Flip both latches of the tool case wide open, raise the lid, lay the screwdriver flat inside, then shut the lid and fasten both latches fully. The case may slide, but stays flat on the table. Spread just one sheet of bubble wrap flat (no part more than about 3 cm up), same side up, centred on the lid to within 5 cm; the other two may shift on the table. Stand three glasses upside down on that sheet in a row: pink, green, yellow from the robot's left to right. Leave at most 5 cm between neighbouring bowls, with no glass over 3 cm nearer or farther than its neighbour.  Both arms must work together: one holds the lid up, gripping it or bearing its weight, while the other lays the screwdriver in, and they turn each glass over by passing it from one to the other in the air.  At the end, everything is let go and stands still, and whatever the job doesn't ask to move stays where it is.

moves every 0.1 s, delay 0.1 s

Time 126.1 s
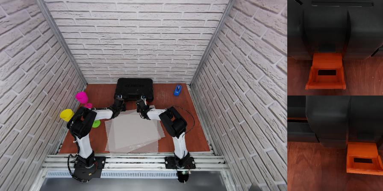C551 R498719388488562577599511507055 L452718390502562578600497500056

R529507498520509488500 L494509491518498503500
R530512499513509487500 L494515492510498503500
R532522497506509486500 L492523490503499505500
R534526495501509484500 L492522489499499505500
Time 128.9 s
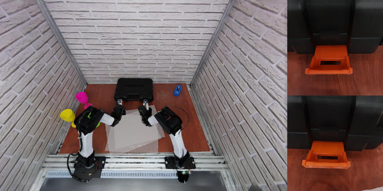C551 R507724391501547588600498499008 L451724390499549587600501500010

R492482515502497501500 L502484518503501499500
R491479513503497501500 L502481515504501499500
R491476513504497501500 L502478515504501499500
R492473516506497501500 L502475519506501498500
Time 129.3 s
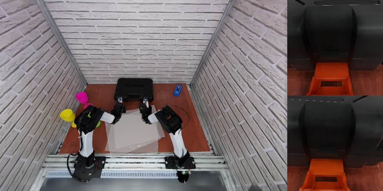C551 R507723394502546589600497500008 L451722394499548588600502500010

R492470520507498502500 L502470523508501498500
R491467525509498504500 L503467528510500497500
R490466528511499505500 L505466530512500496500
R491468528512500506500 L504467530514499495500
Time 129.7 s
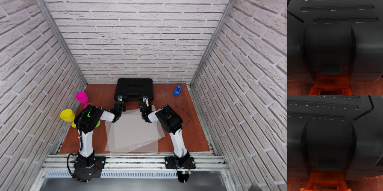C551 R507720397502544590600496500008 L451719398499546589600503500010

R493469529514501508500 L503469529516498494500
R495469526514501508500 L501470527516498493500
R496470523514502508500 L500469525515498493500
R496471519512501507500 L499470521513498494500
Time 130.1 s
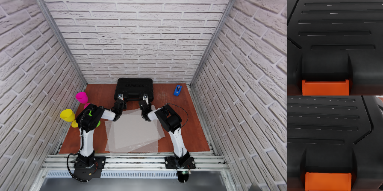C551 R507718402502540592600498499008 L452717402499541591600501501010

R495471519511501507500 L499470519512498494500
R495471518511500507500 L498471519512498495500
R495471518511500507500 L498471519512498495500
R495471518511500507500 L499471519512498495500
R495472518511500507500 L498471519512498495500
R495471518511500507500 L498471519512498494500
R495471518511500507500 L498471519512498494500
R496475515509500506500 L498475516510498495500
R496480512507500505500 L499479513508499496500
R497484505505500503500 L499483506505499497500
R499488499502500501500 L499488499503499499500
R499481484 L499480485502499499500
R499473471501499500500 L498472471501499499500
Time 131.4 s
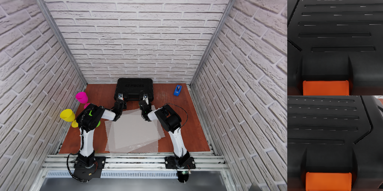C551 R507718401502540592600498498008 L452718401499541591600501501010

R502470464496496498500 L506467459497504501500
R499465465493492497500 L517465456493508503500
R510482471482486493500 L530483448482517508500
R522505473471480488500 L537503438472524513500
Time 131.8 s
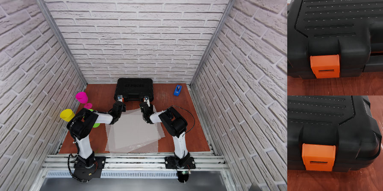C551 R510713391502545589600493502008 L455709389502545589600504495010

R534519464459474488500 L537521423464530517500
R544523453452471489500 L534526414460533519500
R539509435449469499500 L524523406460532518500
R530496423449468508500 L514519402461531518500
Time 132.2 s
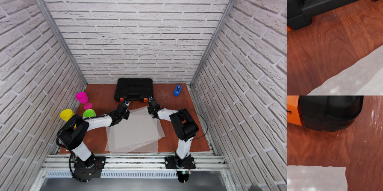C551 R526719383496575566596486523008 L467713368516572568593513465010

R520485409451470520500 L502514400463529517500
R513481400452473528500 L494509402464527516500
R502477398457478538500 L489501412468522514500
R493472403462484544500 L486494423472519511500
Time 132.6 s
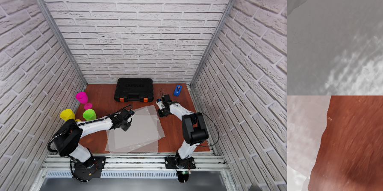C551 R539718362475594522590514542008 L469719339516593533576510435010

R485473416471491547500 L487489440479514508500
R481477426477497547500 L488487453484510506500
R479483439483501543500 L493487471490506503500
R480485454488505538500 L498488484494504501500
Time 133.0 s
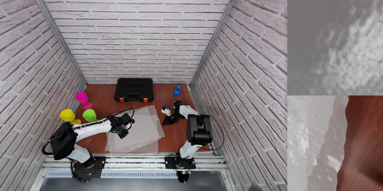C551 R542717339441580493575558534008 L465718322509599512565503424010

R482487468492505529500 L500490492496502499500
R485489476494504522500 L503490496498501498500
R487488486496502516500 L504490497
R489487492497502512500 L504490498
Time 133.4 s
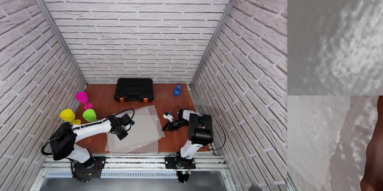C551 R540717329425565490561575525008 L464718320508599509564502423010

R490487495498501509500 L503491498
R491487495498501508500 L502494498
R491487494497501508500 L501497498
R492488494497501507500
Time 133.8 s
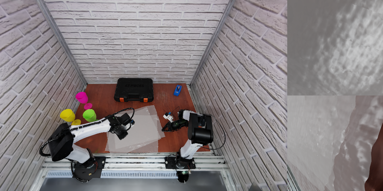C551 R539717329422562490559577525008 L465716319510599508563500423010

R493489494497501506500
R495492496498501504500
R497495497
R499497499
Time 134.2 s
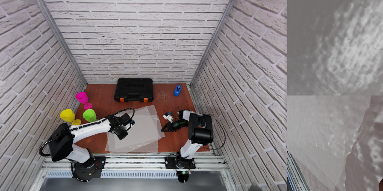C551 R537715328419558489555581522008 L465715319510599508563500422010

hold
hold
hold
hold
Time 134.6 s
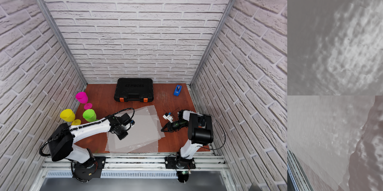C551 R537714327418557489554581521008 L465715319510599508563500422010

hold
hold
hold
R498506501501500500528 L501506502500500500540
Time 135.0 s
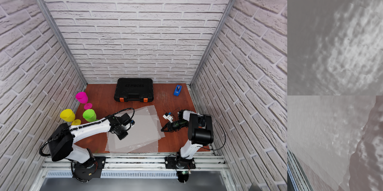C551 R537714328418557490554581522008 L465715319510599508563500422010

R496512501501500500528 L502512502501500499540
R494519501501501500516 L501521502501500500532
R492524501 L499529500500500501512
R492524501 L496532497498500502506
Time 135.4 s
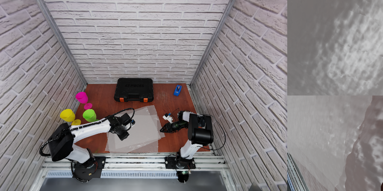C551 R537717327419557491554581522035 L466717320512599509563500422057

R494523502499500500500 L496529497
R496517503 L497522498
R497514503 L496518498
R497510501 L495514498
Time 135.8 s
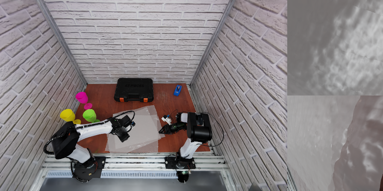C551 R535722326419558490555581523035 L466723320511599509563500422060

R498508501 L494512497
R498508501 L494511497498500503500
R498508501 L493511496498500503500
R499508501 L493511496498500503500
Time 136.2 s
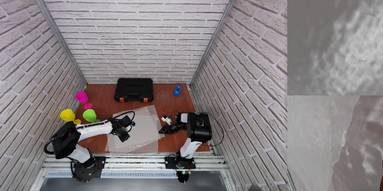C551 R535722327418557491554581523035 L467723320512599510563500422060

R499508501 L493510496498500503500
R499508500 L494509496498500503500
R501508500 L496506498
R501508500500499497500 L496505498
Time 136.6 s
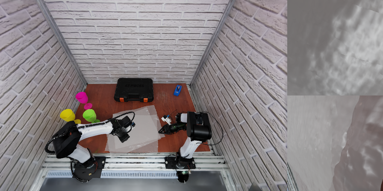C551 R534722327417555491553582521035 L466725319511599508563500422060

R501508500500498497500 L496505498
R501507500500498497500 L497506498
R501506500501498497500 L497507498
R502506500501498497500 L500508499
R502505500501498497500 L504509500
R502505500501498497500 L511509503498500502500
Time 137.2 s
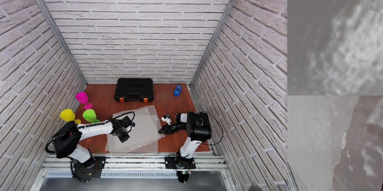C551 R534722327417555491553583520035 L466725319511599508563500422060

R502505500501498497500 L517510505
R502505500501498497500 L523509508
R502505500501498497500 L529509511
R502505500501498497500 L535508514503499495500
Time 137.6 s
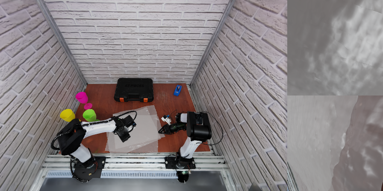C551 R534722327417555491553583520035 L466725320504600504563501422060

R502505500501498497500 L541508516504499493500
R502504499500498498500 L543507517505499490500
R501503499 L544506518506498488500
R501499498499498501500 L544506518507498486500
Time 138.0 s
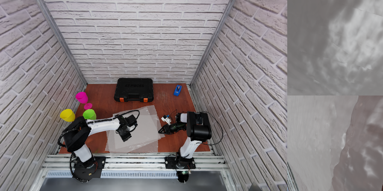C551 R534722327417555491553583521035 L466725320496600501562503421060

R501494498498498503500 L544506518508498485500
R501490499497499505500 L544506518508498484500
R501486499497500506500 L544506518508498484500
R500486499497501507500 L544506518508498484500
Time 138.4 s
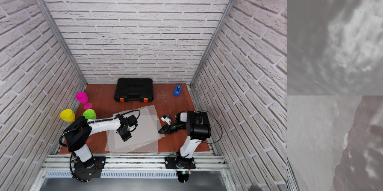C551 R534722327417554488551583522035 L466725320495600500561503421060

R498486500497502508500 L544507518508498484500
R496485501496503510500 L543507518508498484500
R494484501496504511500 L542507518508498484500
R494482503498507512500 L541504517507498485500
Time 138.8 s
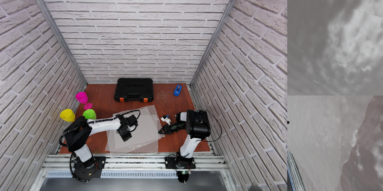C551 R534721325415551486547586521035 L467725320496600501561503421060

R496480504500510512500 L541501517507498485500
R497481502500511511500 L540493516507498485500
R499482501501512510500 L539485516507498485500
R499483503502509508500 L537482516507498486500
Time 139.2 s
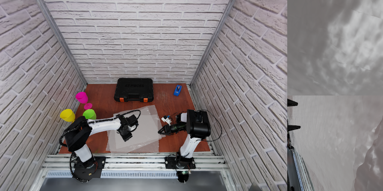C551 R532718325411544490542589517035 L470725321499600502562502421060

R500486505502507506500 L526480513505498490500
R500488505501506505500 L516483508503499494500
R500489504500505504500 L511487504502499496500
R501489504500505504500 L509489503501499497500
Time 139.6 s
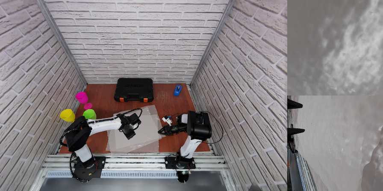C551 R532717325409541494540590516035 L476722324507600507562501422060

R501489504500504504500 L509489503501499497500
R500491503500503503500 L509489503501499497500
R499493501499502502500 L508490502501499497500
R499496500 L506492501
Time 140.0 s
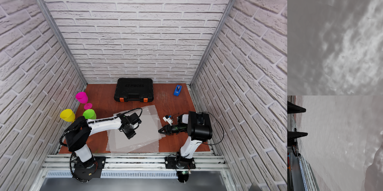C551 R532715326408539498538591516035 L477721324508599508563501422060

R500498499 L502495499
L501496500
L500496500
L501496501
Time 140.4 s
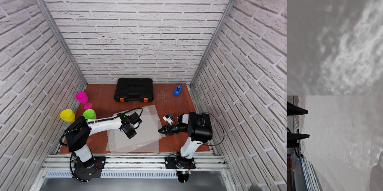C551 R532714326408538498537591515035 L478720324509599507563500423060

L500497500
L500498501
L500498501
hold
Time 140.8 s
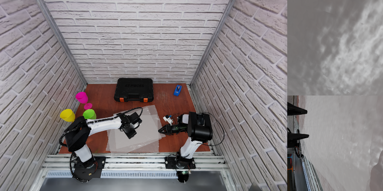C551 R532714326408538498537592515035 L478720324509599508563500423060

hold
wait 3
R503505499500498496500 L500503500
R505509498500496491500 L501505501
R509514498501492485500 L501510501
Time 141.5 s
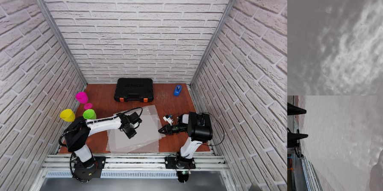C551 R532715326408539498538591515035 L478720325510599508563500423060

R512517500502490480500 L501515501
R511517504503491482500 L500519500
R508516504504492485500 L497523498
R504516503503495490500 L496523497
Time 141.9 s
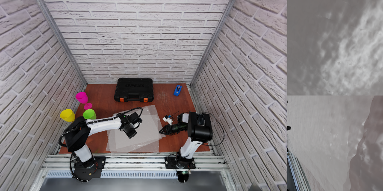C551 R535719325414551492549585517035 L479720325511599509563500423060

R502516504503497493500 L496523497
R501513504503498496500 L496519498498500503500
R500512501501498497500 L497517498498500503500
R499510499500498497500 L496515498498500503500
